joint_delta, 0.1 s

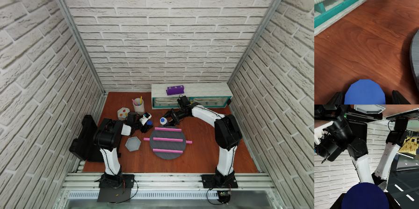R joints 26 114 84 -38 -79 106, 300 24 187, -36 92 -16, -92 -38 -11, 44. L joints -10 110 42 27 35 26, 387 129 16, 50 -68 -54, -80 -60 1, 63. Camera -117 65 879, 63 0 -78, 0 -100 0

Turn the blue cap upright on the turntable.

R500500500500500500495 L510411510402504509501
